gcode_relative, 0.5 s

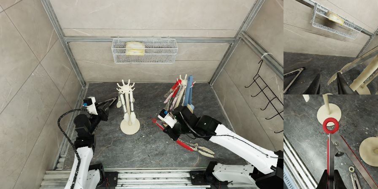R 195 -58 210, 30 48 -83, 77 -63 -9, 12. L 323 270 274, 92 -38 -2, -35 -86 36, 28. Camera -115 85 886, 64 -2 -77, -1 -100 1

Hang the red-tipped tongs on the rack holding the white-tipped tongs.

T1 G91 G1 X31.8 Y48.3 Z122.6 A17.4 B-6.5 C-5.5 S0.0
T2 G91 G1 X91.8 Y19.7 Z-89.8 A19.6 B27.5 C-2.8 S28.0
